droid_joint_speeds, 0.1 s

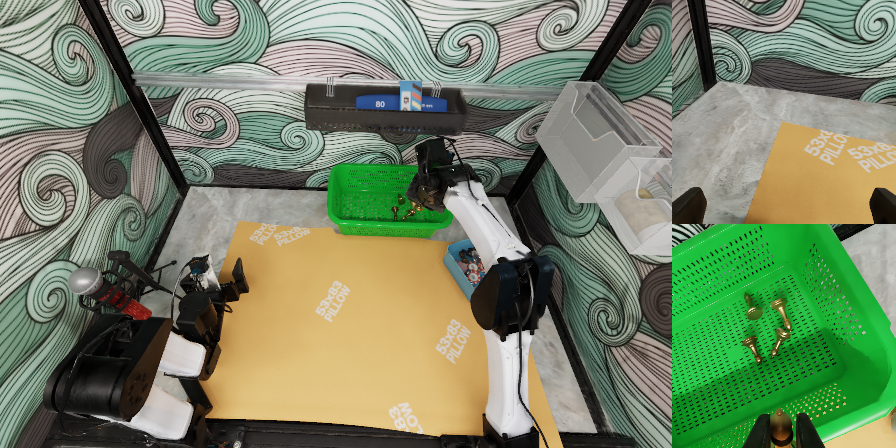R joints 14 130 129 -55 14 38, 560 -204 179, 59 -9 -80, -40 -90 -18, 16. L joints -3 92 9 75 -11 -6, 358 317 120, 98 14 -12, 15 -99 8, 94. Camera -58 18 814, 63 2 -78, 4 -100 1

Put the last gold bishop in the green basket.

[0.06, 0.23, 0.28, 0.24, -0.05, -0.25, 1.00, 0.00, 0.00, 0.00, 0.00, 0.00, 0.00, 0.00]
